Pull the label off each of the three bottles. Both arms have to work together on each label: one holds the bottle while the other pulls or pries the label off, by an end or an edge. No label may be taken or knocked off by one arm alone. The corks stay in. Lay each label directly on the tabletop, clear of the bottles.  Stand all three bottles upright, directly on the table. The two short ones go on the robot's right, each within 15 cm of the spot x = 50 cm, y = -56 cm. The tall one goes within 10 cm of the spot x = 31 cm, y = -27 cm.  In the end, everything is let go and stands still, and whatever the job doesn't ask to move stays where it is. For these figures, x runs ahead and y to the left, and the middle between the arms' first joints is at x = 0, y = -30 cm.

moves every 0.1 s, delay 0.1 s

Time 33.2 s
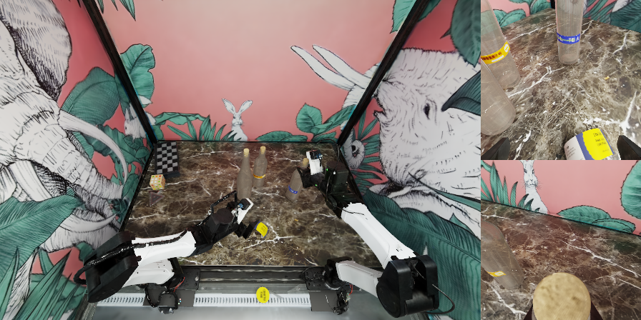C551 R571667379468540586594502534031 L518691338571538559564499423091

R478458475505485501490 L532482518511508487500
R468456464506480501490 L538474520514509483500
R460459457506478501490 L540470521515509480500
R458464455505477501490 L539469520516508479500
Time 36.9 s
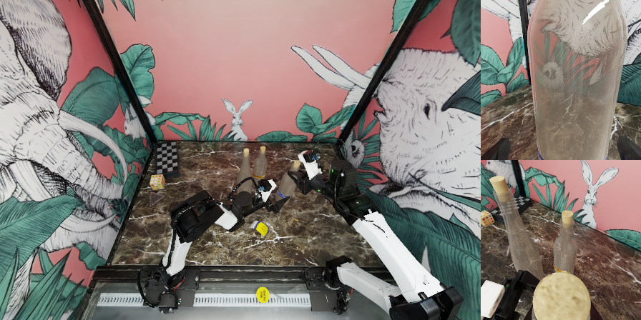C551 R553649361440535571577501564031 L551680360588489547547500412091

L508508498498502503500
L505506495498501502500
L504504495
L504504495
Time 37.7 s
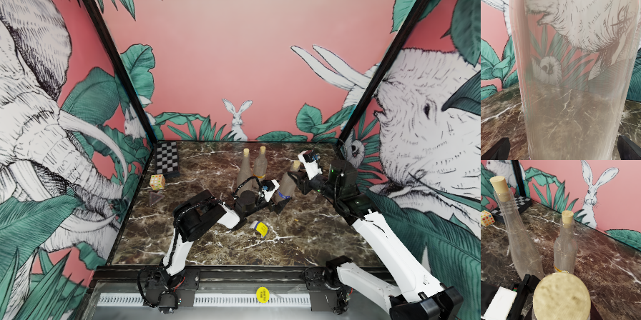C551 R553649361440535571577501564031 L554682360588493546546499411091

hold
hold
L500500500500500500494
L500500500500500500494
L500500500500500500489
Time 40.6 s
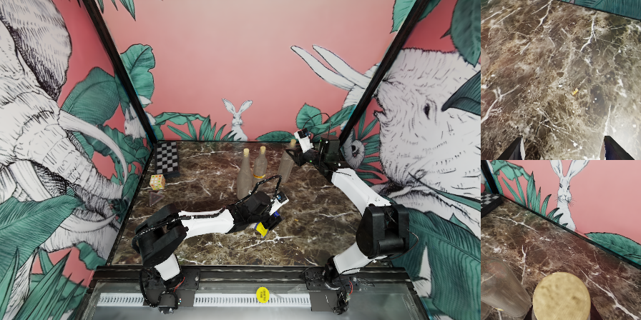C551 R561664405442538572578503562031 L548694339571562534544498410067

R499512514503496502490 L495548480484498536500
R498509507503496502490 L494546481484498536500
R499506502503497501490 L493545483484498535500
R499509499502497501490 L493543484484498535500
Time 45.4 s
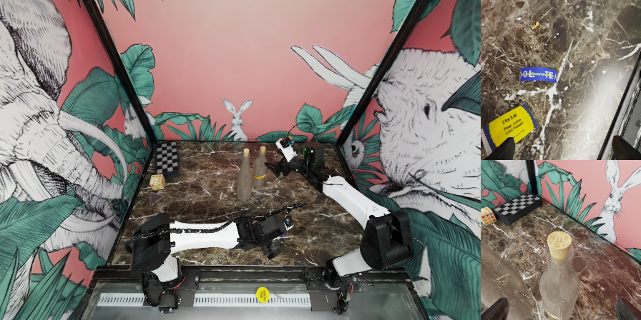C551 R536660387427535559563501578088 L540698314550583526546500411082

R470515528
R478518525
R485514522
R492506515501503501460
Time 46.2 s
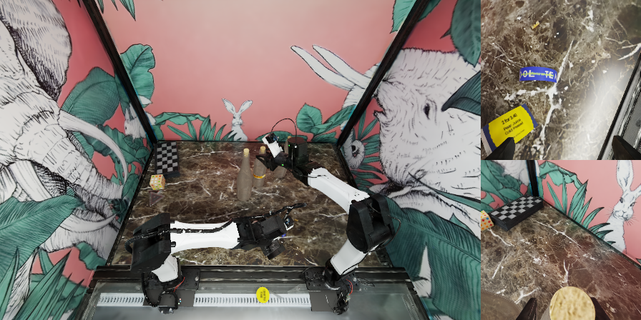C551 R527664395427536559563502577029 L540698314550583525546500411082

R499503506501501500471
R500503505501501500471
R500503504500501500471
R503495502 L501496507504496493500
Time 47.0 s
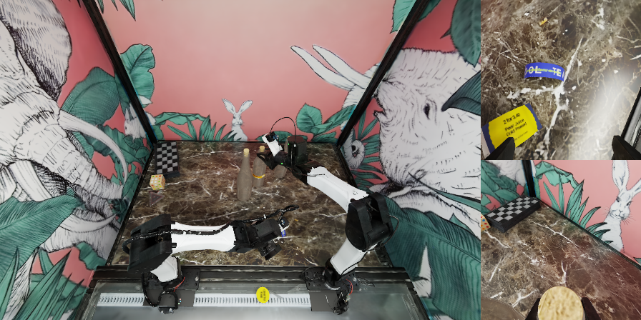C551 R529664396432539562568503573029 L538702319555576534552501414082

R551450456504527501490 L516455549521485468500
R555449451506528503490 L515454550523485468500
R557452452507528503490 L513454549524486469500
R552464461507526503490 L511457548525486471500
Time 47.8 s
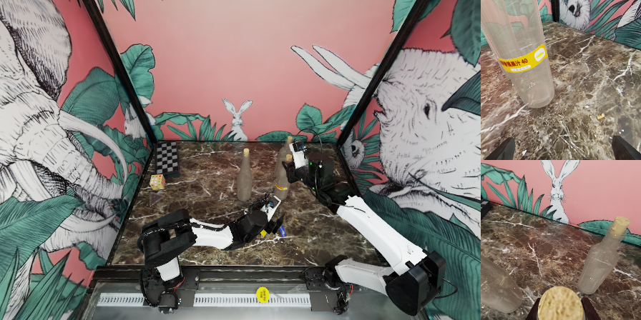C551 R552653374464541584592500539029 L544691345566530569572501431082

R507481497507504503490 L500457532529485475500
R505479497507502504490 L499460520523489480500
R504479497508501504490 L498461512517493484500
R503479497507501504490 L497461506511495488500
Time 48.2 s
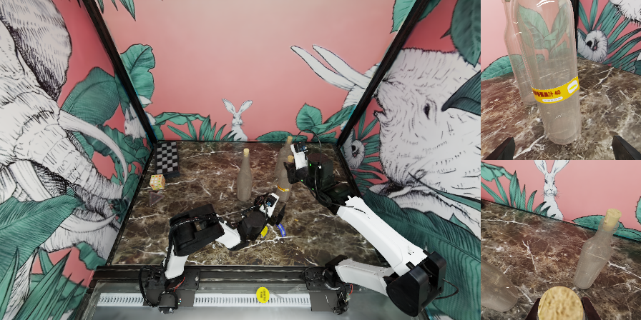C551 R553654374468542585593500536029 L545689353561506579579503439082

R502482499507501503490 L498468503508497491500
R500486501505501502490 L498478502506498494500
R499492502503500501490 L499482501505498496500
R499497501 L499486501503499497500
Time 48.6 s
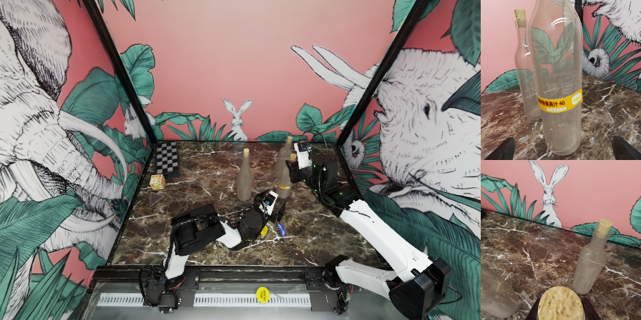C551 R554649373468537587594500535029 L545683354559496581581501441082

R499498501 L500490501
L500495500
L500496500
L500496499
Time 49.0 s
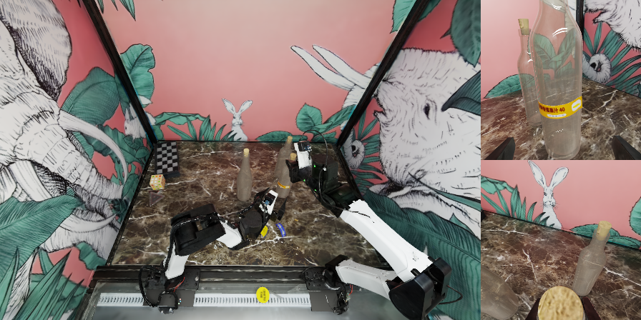C551 R554649373468536587594501535029 L545681355558494581581501442082

L500496500
L500497500
hold
hold
L500502500
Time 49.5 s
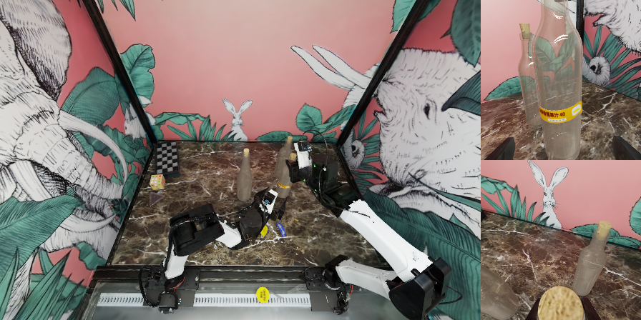C551 R554649373468536587594501535029 L545680355558493581581500442082

L500502500
L500502500
L500502500
hold
hold
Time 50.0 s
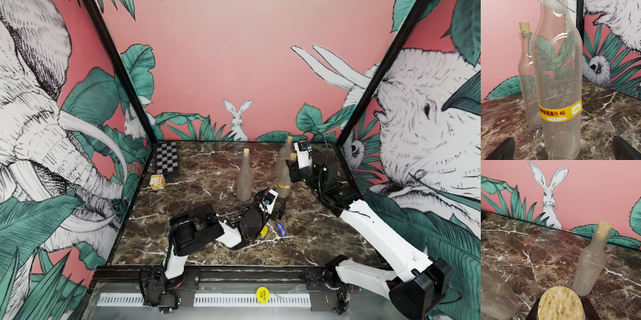C551 R554649373467536588594501535029 L545680355558493581581501442082

hold
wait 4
L506502512
L511505524500502500500
L519504532
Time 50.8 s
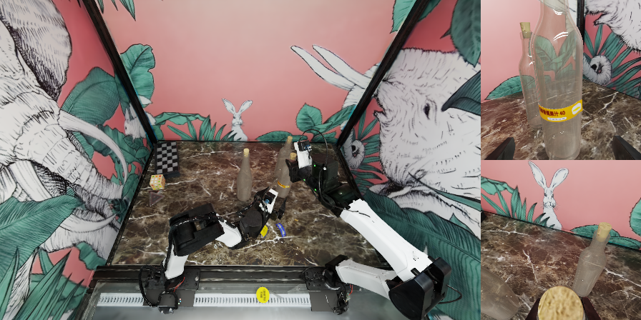C551 R554649374467536587594501535029 L545677358557491582582500443082

L525513533499504502500
L526520522498505504500
L524522514497505505500
L516521506497504505500
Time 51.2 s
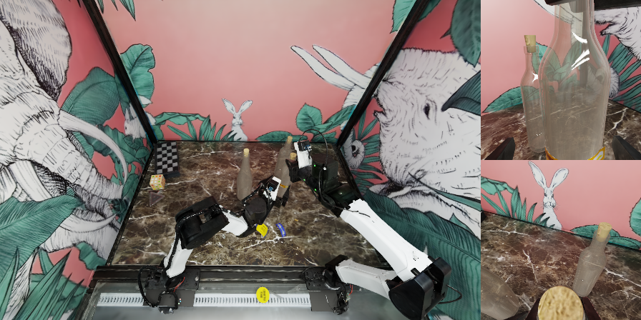C551 R554649374467536587594501535029 L549676367556489582582499443082

L512520502497504504500
L508520500497503504500
L507520500497503503500
L506519500498502503500
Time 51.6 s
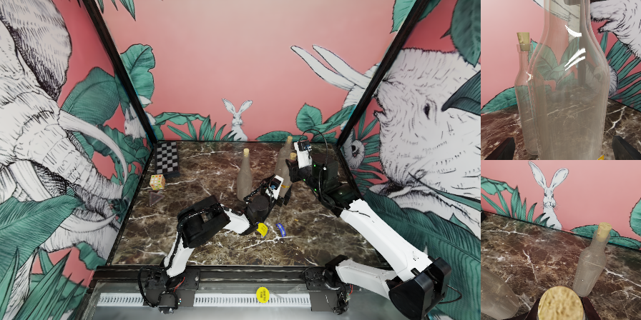C551 R554649374467536587594501535029 L551676368558490581581500442082

L506518500498502503500
L505516499498502502500
L503508499
L501501499
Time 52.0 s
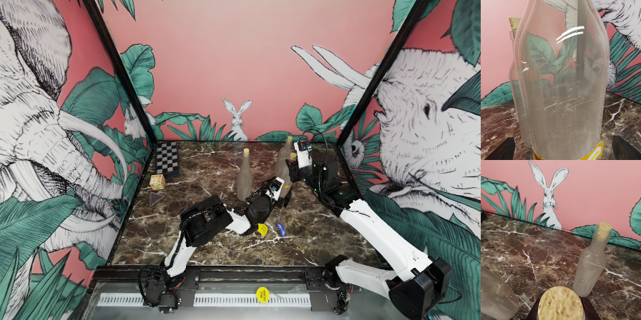C551 R554649374467536587594501535029 L553681368559494580580501441082

hold
hold
hold
L500499500501499500495
L500499500501499500495
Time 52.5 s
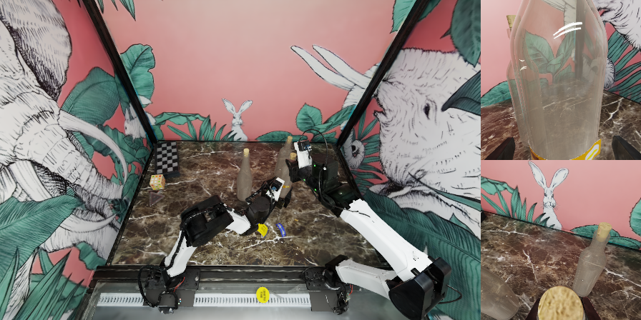C551 R554649374467536587594501535029 L553681368560494580580500440081

L500499500501499500492
L500499500500500500492
L500499500500499500492
L500499500500500500492
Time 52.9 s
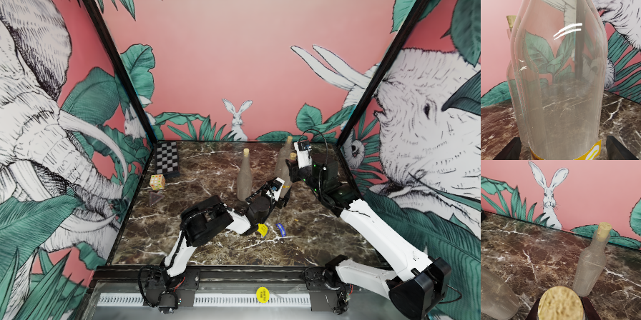C551 R554649374467536587594501535029 L553681368560494580580500440069

L500499500500500500492
L500500500500500500492
L499500500500500500492
L499500500500500500492
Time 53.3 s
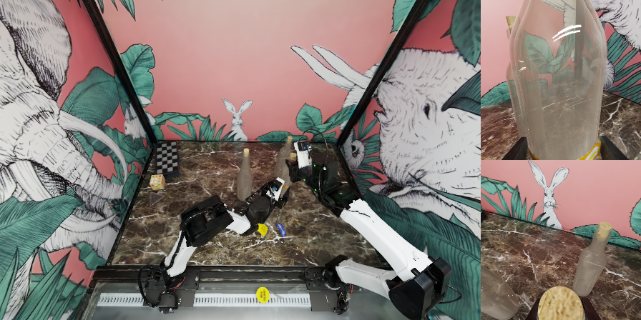C551 R554649373467536587594501535029 L553681368560493580580500440061

L500500500500500500495
L499500500500500500495
L495500494500500500506
L491500488
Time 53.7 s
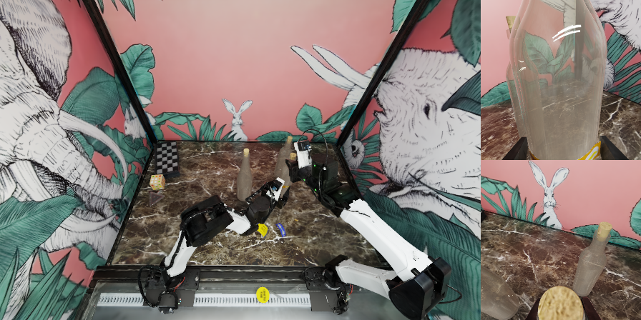C551 R554649373467536587594501535029 L553681368560493580580500440061

L482500477
L475500469
R507499505 L469501466492500507500
R512500509501500501490 L469495466486502510500
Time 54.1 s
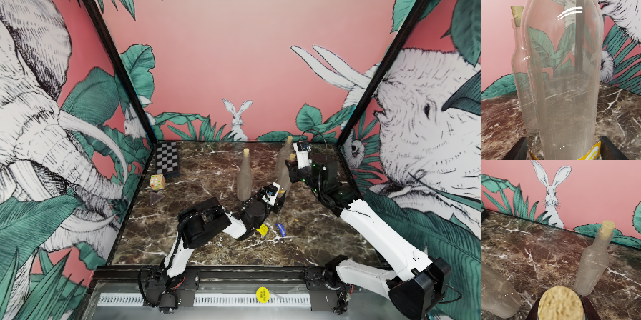C551 R554649373466537587593501536029 L548685363560498580580502440061

R522503514501498501490 L465496468481503513500
R528506519501496501490 L462508470477504517500
R533511522501492500490 L461532469473505523500
R533517523501488500490 L460550467470506527500
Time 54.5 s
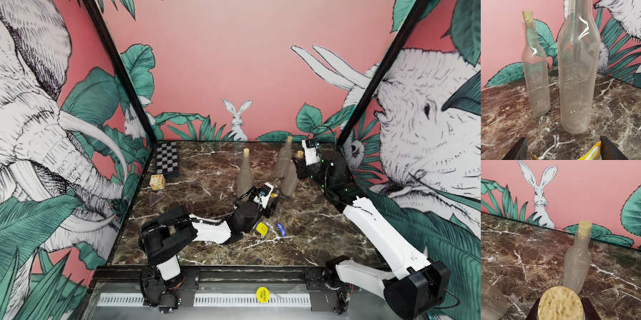C551 R565650379469537588595501533029 L537677353562515577578499438061

R531522521501485501490 L458557465469507529500
R527525519501483501490 L454557465469507529500
R516527513502481501490 L452556467469507529500
R509528508502481501490 L451554467469506529500
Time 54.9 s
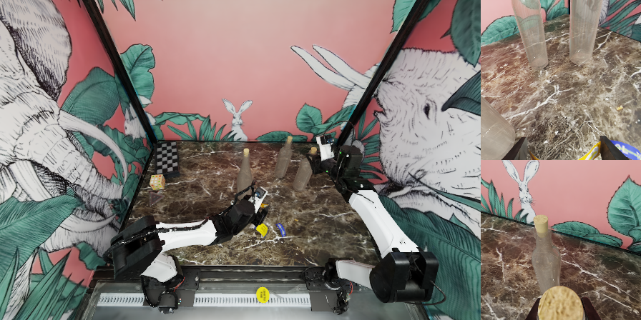C551 R581656388465537586593501538029 L526688345559548566574501433061

R498526502502484502490 L453550467470507528500
R492523497501487502490 L456543468472507526500
R488519495501490502490 L458539470473507525500
R490516495501492502490 L459538471474507525500
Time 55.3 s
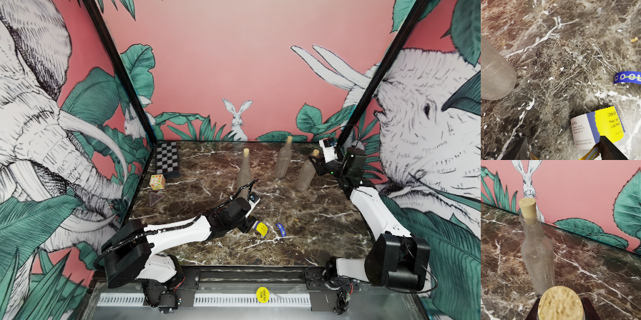C551 R583662389457536583589501546029 L513701338545576546571501430060

R491517496500494502490 L462539473475507526500
R493519496499495502490 L463544473474508527500
R494520496499495502490 L469543477477508524500
R493520496498495502490 L475538481481507520500
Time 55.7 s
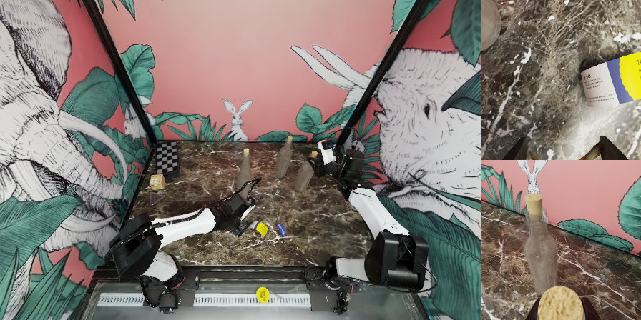C551 R582664389456535583588500547029 L505713334526593525568501427060

R494517496498496502490 L483527485488505513500
R495515495498496502490 L489518489493504508500
R495516495497496502490 L493512492496502504500
R495516494497496502490 L494512493496502503500
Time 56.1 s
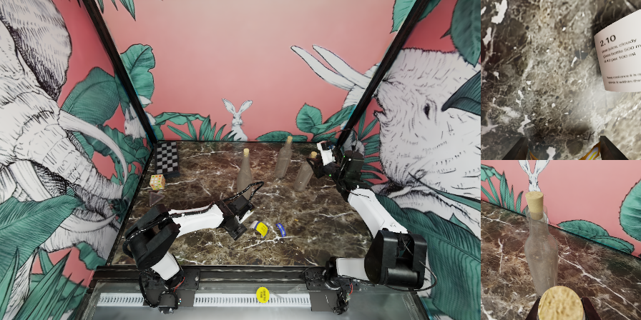C551 R582664390455534583588499548029 L502720332518597517566501424060

R495516494496497502526 L494510493497502502518
R495516494496497502526 L493508493497502502518
R496516494496497502523 L493506493497501502511
R497520493493498502500 L492506492497501502500
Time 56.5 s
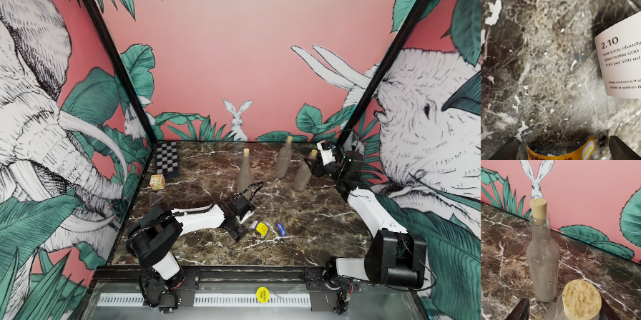C551 R581663390453530583586497550054 L503721332518597517565501424077

R499520494492500501500 L491506492497501503500
R499516496493500501500 L491506491496501503500
R500513497494500501500 L492505492497501502500
R505504489495500501516 L493493494497501502500
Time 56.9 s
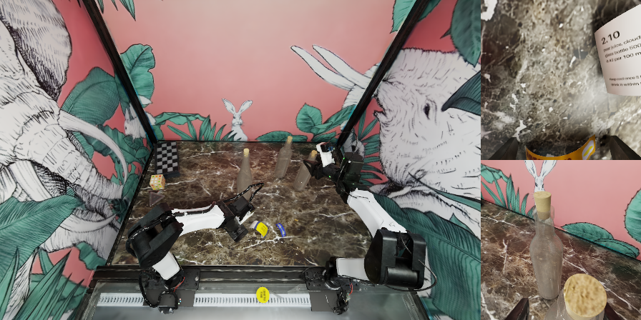C551 R580665389452532582586499551054 L502722331518597516565501424077

R510494482496500500516 L495480496
R517478470498501500509 L497461498
R519460462 L501444500
R517453461 L503438502
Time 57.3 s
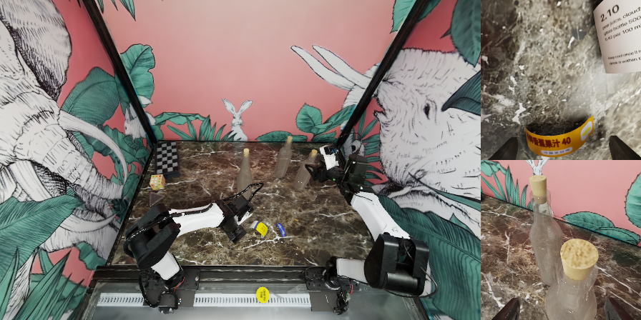C551 R585666383453536580587504549069 L500718330515598512564500423077

R514455465502498499500 L500444500
R506470478501497499500 L495465496
R500484487499497500500 L493482494
R496493493 L494491495
